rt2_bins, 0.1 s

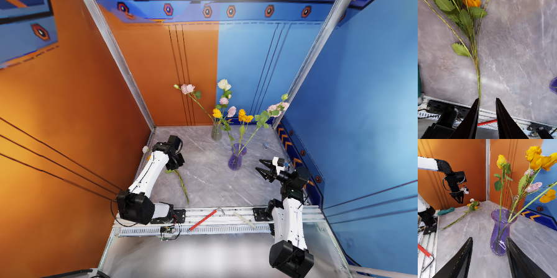R 198 -219 252, 57 82 -1, 82 -57 1, 55. L 245 247 169, 16 -4 -99, 42 -90 11, 28. Camera -133 59 878, 64 -1 -77, -2 -100 -1

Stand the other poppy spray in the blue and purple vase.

0 128 128 128 128 128 128 103 128 130 127 129 132 130 188
